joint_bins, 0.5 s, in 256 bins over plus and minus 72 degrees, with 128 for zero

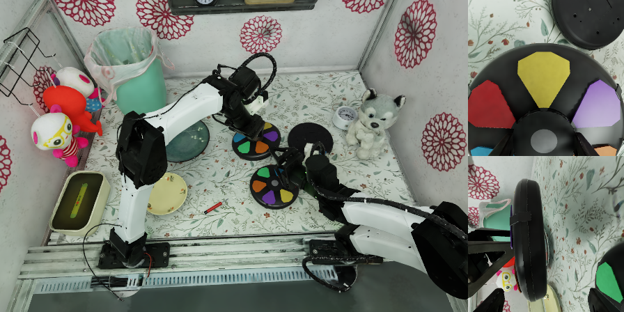R joints 36 58 9 28 -1 86, 251 -118 120, 76 57 -32, -21 -25 -95, 70. L joints -42 121 110 -59 14 -6, 334 -52 139, 8 -40 -91, -64 -72 26, 52. Camera -198 -1 832, 55 1 -84, -1 -100 -2

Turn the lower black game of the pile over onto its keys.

128 149 133 143 129 128 194 128 129 129 127 128 128 85
